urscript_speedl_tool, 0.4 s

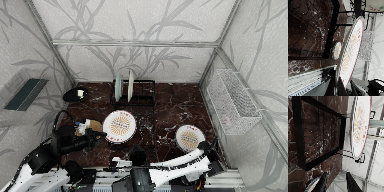R -32 642 208, -18 48 86, -6 -88 48, 32. L -189 636 272, 74 44 50, 39 -90 21, 5. Camera 883, 1 77 64, 100 -1 0

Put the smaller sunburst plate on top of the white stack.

speedl(in_tool([-0.001, 0.002, 0.001, 0.00, 0.01, 0.01]), a=5) # right
rq_move(169) # right
speedl(in_tool([-0.074, -0.020, 0.112, 0.29, -0.26, -0.02]), a=5) # left
rq_move(255) # left
